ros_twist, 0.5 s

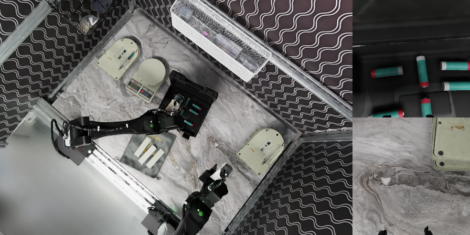R 344 -315 152, 71 0 -71, 1 -100 0, 30. L 445 8 105, 69 6 -72, 11 -99 3, 28. Camera 309 -103 1096, 10 8 -99, 64 -77 0

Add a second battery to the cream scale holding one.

right_twist: {linear: {x: 0.000, y: 0.000, z: 0.000}, angular: {x: 0.00, y: 0.00, z: 0.00}}
right_gripper: {position: 0.029}
left_twist: {linear: {x: 0.033, y: -0.028, z: -0.078}, angular: {x: 0.03, y: 0.03, z: -0.02}}
left_gripper: {position: 0.029}
